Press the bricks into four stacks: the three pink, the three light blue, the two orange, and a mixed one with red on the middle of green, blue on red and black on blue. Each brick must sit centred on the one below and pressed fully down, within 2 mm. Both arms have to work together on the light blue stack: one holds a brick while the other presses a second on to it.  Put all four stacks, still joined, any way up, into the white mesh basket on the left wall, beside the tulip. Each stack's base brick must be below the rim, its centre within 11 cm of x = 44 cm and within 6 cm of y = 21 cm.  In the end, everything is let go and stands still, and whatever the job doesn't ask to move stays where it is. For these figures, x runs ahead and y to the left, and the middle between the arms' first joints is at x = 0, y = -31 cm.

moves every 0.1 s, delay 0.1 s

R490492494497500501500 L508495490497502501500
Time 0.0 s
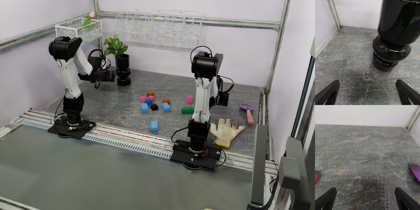C530 R580674563531544584594498467094 L425666621518540590598497481094

R481485488494499502500 L515489480493504502500
R472476482492499503490 L522482471491506503491
R469475479490499504490 L523478468490506503491
R473484477487501505494 L520483470488504503495
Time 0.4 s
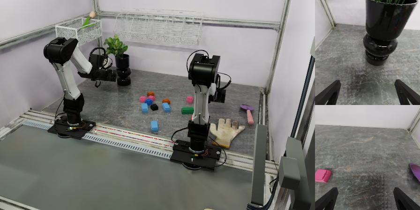C530 R574667560528546584595498470087 L431662615523545586597498475088

R474488476485502505493 L518489468486504505494
R474488474484502505493 L517492466484503506494
R472485473483502505500 L517489464484504506500
R483490479487503504500 L510492474488501505500
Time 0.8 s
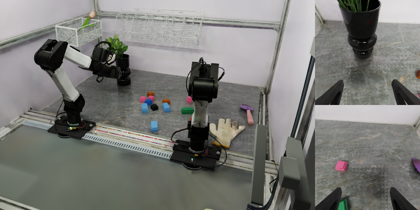C530 R563660555523555580596499473078 L440656605528555579594498467081

R483489478487503503493 L508491474489501505493
R481489475486503503493 L510491471488501506493
R473479474487502503500 L516483467488503506500
R483479481492503502500 L511483476492502503500
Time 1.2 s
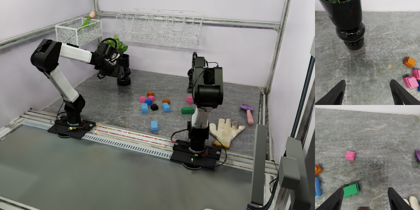C530 R555656549520565573597499475071 L446654597529565570592499462074

R485481478491504502493 L508484475492501504494
R484484475489504502493 L509487471490501506494
R476477474488503502500 L515481467490502507500
R484480481492504501500 L511485476492501505500
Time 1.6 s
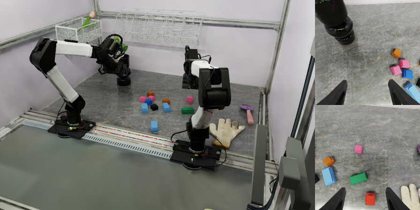C530 R547649544517572568597500477065 L452648588531572563590499456069

R487483479490505501493 L506490476491500506494
R486485475488505501493 L506492473490500508494
R478478474488503501500 L513485469489502508500
R478475475490503501494 L518481465489504508493
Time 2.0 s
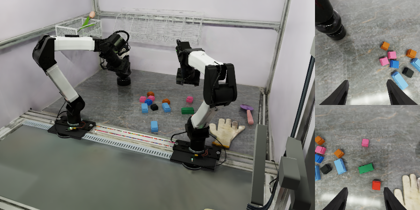C530 R539642540514578561597500478058 L458643580531578554588499452064

R484480475490504500495 L513484467489502509493
R490485477490505499500 L507488471490501510500
R495488481492505499500 L502492477492500509500
R501492486495505498500 L499494482494499508495
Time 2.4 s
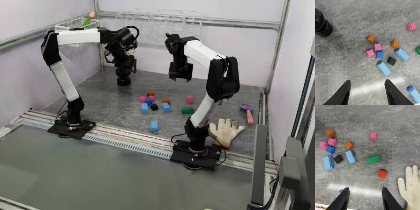C530 R530636534511583554598501479053 L467637570530585544584499445057

R506495491497504498500 L498494484495499507495
R507497494499504498500 L499493487496499506500
R506495497500503498500 L499493489497499505500
R505494499501502498500 L499494491497499504500
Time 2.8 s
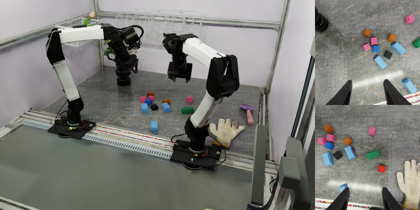C530 R530635532512586550597500477053 L468635565526588539583500444053

R504494499 L499495492498500504500
R503495500 L500495493498500503500
R502497500 L500495492498500503500
R501498500 L500495493498500503500
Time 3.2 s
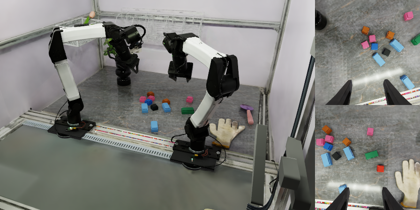C530 R531634532514585551597499476053 L470634563524590537582501443053

L499495495
L498497497
L497498498
L497498498
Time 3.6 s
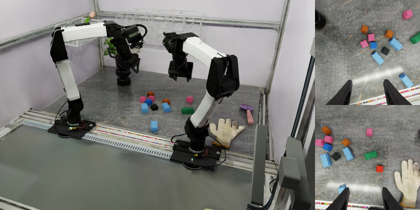C530 R531634531514585551597498475053 L470634562523590536582502443053

L498498498
L498497498
L498498499
L498499500
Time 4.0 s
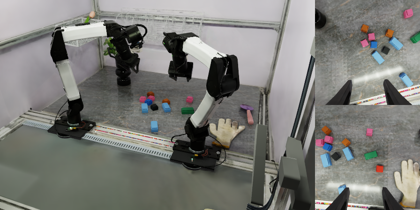C530 R531634531514585551597498475053 L470633561523591536582502443053

L499500500
hold
hold
hold
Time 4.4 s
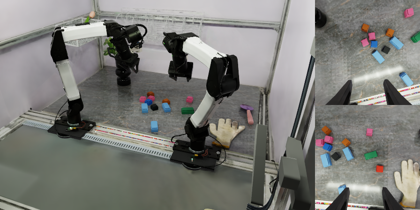C530 R531634531514585551597498475053 L469633561522591536583502444053

R503508511498501501500 L489502508503499497500
R507515521497502501500 L477504515507499495500
R509522531495502502500 L467507521510499493500
R508526535495500503500 L462503526513499491500
R505527535495499504500 L468500528514500490500
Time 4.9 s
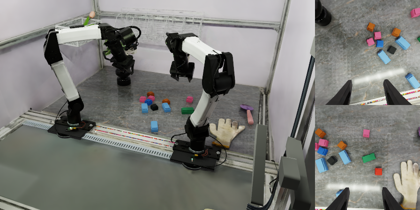C530 R534637537517586547596497471053 L461636564523589539584502446053

R505529535495498504500 L471502528515501491500
R505529537495498504500 L473503528515502491500
R506529538495499505500 L474504527514503491500
R503519528497498504500 L486500519511504493500
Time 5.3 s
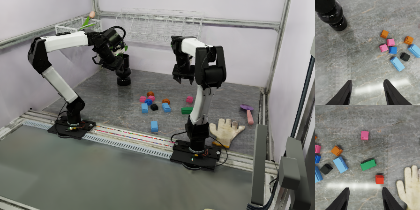C530 R538646548517590540595496468053 L448638572527582551587502450053

R503516529498498505500 L491498517511506493500
R504514533499499505500 L491500516511506494500
R508519539498500505500 L484503518511504494500
R505517529498499504500 L490500514509504495500
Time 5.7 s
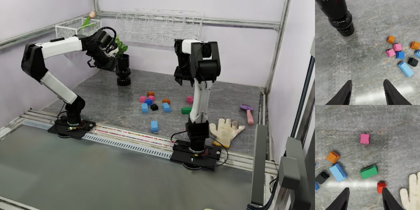C530 R540653556515592535594497467053 L441640578531576557587501451053

R505517528498499504500 L495497512509505495500
R505516530498500504500 L497498511508506495500
R509520538497501505500 L493501512508505495500
R507518528498500504500 L495499509507504495500
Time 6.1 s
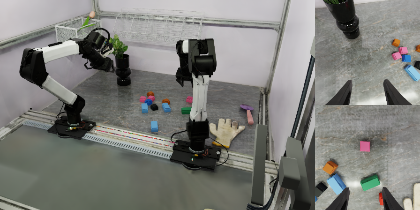C530 R543659565514594531594497466053 L436641581533572561588501452053

R507520526497500504500 L502497505507505496500
R506519527497500504500 L507496503506505497500
R508520532496501505500 L506497502505504498500
R508526525496501504500 L505497502504503498500
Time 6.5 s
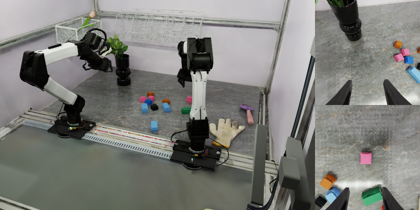C530 R545664575513595528593498464053 L434641583535570563587501451053

R506526516496500504500 L504498502503503498500
R504522510497499503500 L503498502503502498500
R503518511498499503500 L503498501502502499500
R502512509499499503500
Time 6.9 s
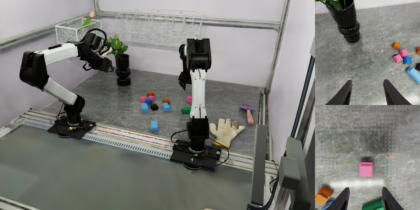C530 R547672580512597523593498463053 L436641583537568563586501449053

R502512507500499503500
R501512504
R502514503
R502517501
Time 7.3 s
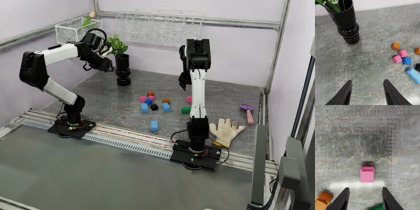C530 R547673582511596524593499463053 L436640583538567564585501448053

R502520498497500502500
R502522496497500502500
R502520496497500502500
R502516495497500502500
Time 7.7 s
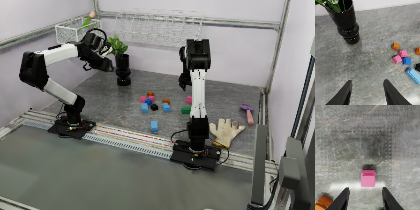C530 R547676583511596525593499463053 L436640583538567564585501448053

R502513496497500502500
R502512496497500502500
R502512495497500502500
R502512495497500502500
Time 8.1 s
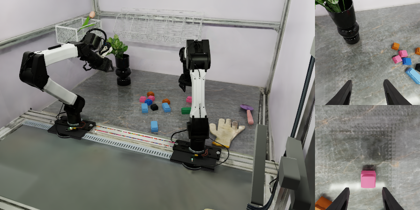C530 R547676584511596525593499463053 L436640583538567564585501448053

R501511495497500502500
R500508497
R499503499
hold
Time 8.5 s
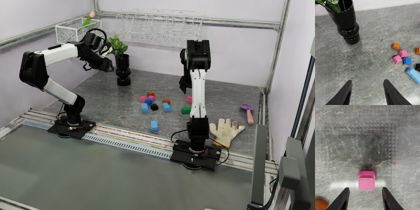C530 R548679582510597523593499463053 L436640583538567564585501448053

hold
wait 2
R501508501
R502517502
R502523502
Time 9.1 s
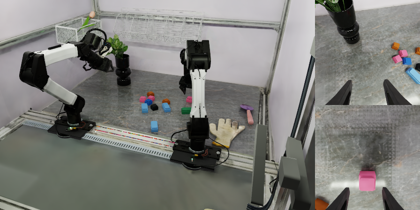C530 R548680583509597523593500463053 L436640583538567564585501448053

R502526502
R501517503
R500507504
R500500505
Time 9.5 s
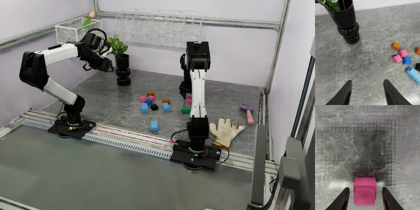C530 R548687582509597521593499463053 L436641583538567563585501448053

R500499504
R500500502
hold
hold
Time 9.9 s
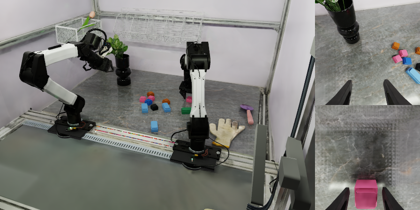C530 R548687583509597522593500463053 L436641583538567563585501448053

hold
R500500500500500500461
R500500500500500500461
R500500499500500500479
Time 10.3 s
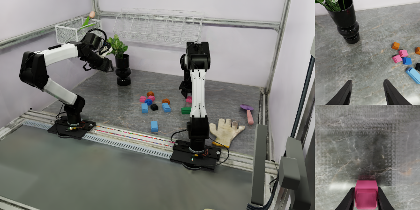C530 R548687583509597523593500463031 L436641583538567563585501448053

R500501499500500500485
R500500499500500500485
R500500499500500500485
R499488499
R498475499
R484463499500498500490
R470451501
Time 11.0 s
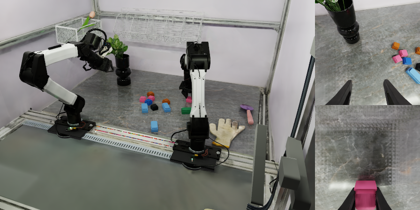C530 R548686582509597521593499463031 L436641583538567563585501448053

R458455503502496500490
R451465501503496500490
R453476498502497500490
R457482497502499499490
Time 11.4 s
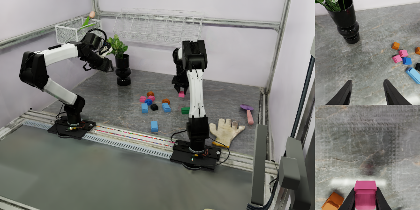C530 R535679583507597521595500470030 L436641583538567563585501448053

R458482501503500499490
R457484503503499499490
R456488503
R457493502501499498490
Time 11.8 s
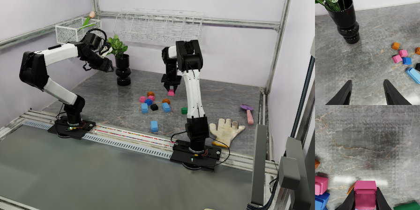C530 R520675583505597524597502474030 L436641583538567564585501448053

R458497501500499498490
R458497500500499498490
R457495501500499498490
R459494501
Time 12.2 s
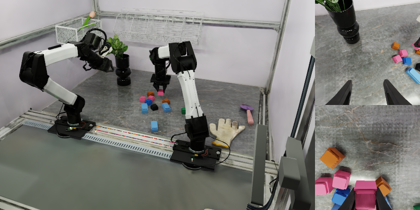C530 R506676584503597524598502479030 L436640583538567564585501448053

R460494500500499498490
R465495498
R471496498500500498490
R483496498
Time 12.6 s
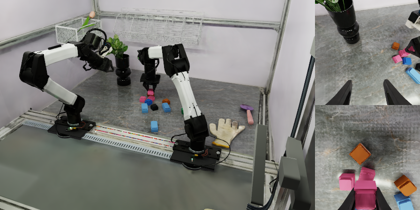C530 R492675585502597524598502483030 L436640583538567564585501448053

R487497498500501497490
R488497499500501497490
R485498500
R485499498
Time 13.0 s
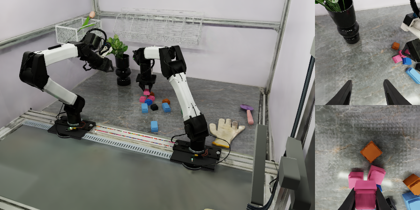C530 R487675585502597524599502483030 L436640583538567564585501448053

R489499498
R492499498501501498490
R494500499
R493501499
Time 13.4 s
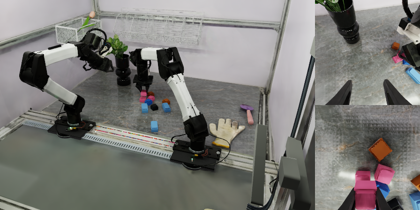C530 R483677584502597523599502484030 L436640583538567564585501448053

R492503500
R494503500
R495501501
R497498503503501498490
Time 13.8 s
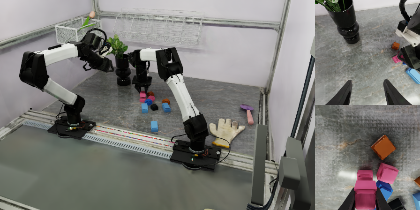C530 R482678583502598522599501484030 L436640583538567564585501448053

R498497503503501498490
R498497502502501498490
R497497502
R497497501
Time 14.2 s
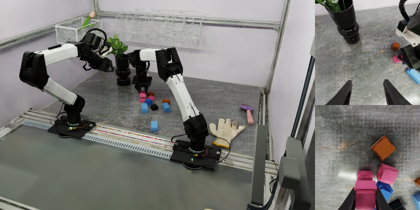C530 R482678584503597523599501484030 L436640583538567564585501448053

R499498500
R501499499
R502499500
hold
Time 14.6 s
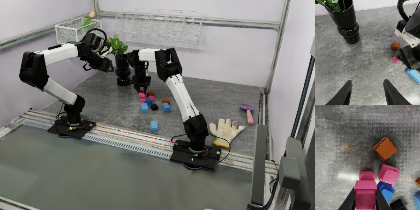C530 R481678584504597524599500484030 L436640583538567564585501448053

hold
hold
hold
hold
